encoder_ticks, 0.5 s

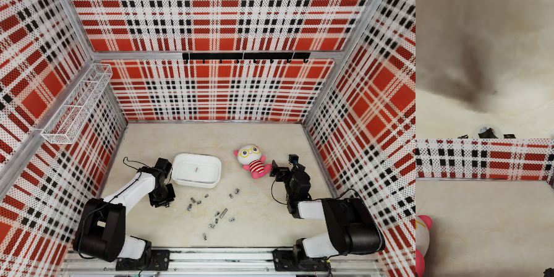R joints 3 85 16 57 5 -1, 379 -305 116, 97 -6 -22, -5 -100 4, 87. L joints -14 82 47 -54 5 -34, 215 237 44, -1 -8 -100, 36 -93 7, 23. Camera -114 51 886, 64 0 -77, 0 -100 0
2082,3016,2225,2699,2109,2035,87,1893,2985,2586,1430,2103,1656,23

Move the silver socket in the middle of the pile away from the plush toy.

2082,3016,2225,2699,2109,2035,87,1908,3002,2536,1528,2100,1623,0
